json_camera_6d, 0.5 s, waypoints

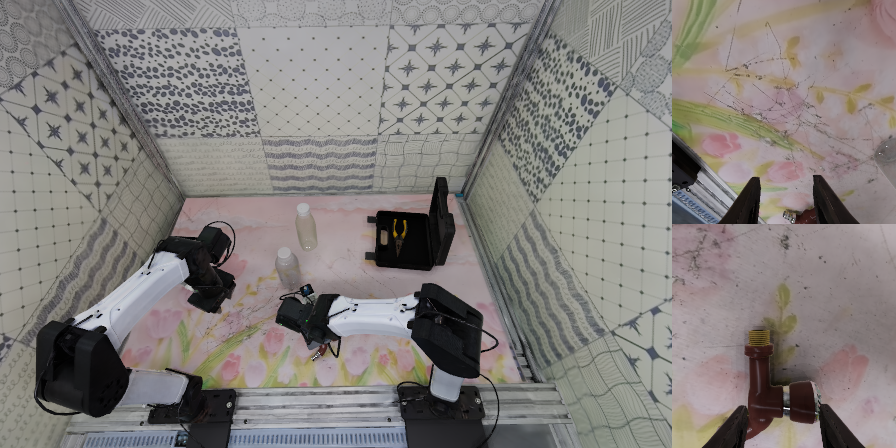R -32 285 821, 0 33 94, 90 -40 15, 49. L -301 211 800, 3 63 78, 42 -71 57, 36. Camera 879, -1 -63 -77
{"right": {"position": [-0.032, 0.285, 0.821], "rotation": [-0.429, -0.852, 0.300, 0.903, -0.403, 0.146], "gripper": 0.049}, "left": {"position": [-0.301, 0.211, 0.800], "rotation": [-0.909, -0.308, 0.281, 0.416, -0.712, 0.566], "gripper": 0.036}}

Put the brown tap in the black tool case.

{"right": {"position": [-0.044, 0.286, 0.813], "rotation": [-0.435, -0.844, 0.314, 0.900, -0.413, 0.136], "gripper": 0.049}, "left": {"position": [-0.301, 0.211, 0.800], "rotation": [-0.909, -0.308, 0.281, 0.416, -0.712, 0.566], "gripper": 0.037}}
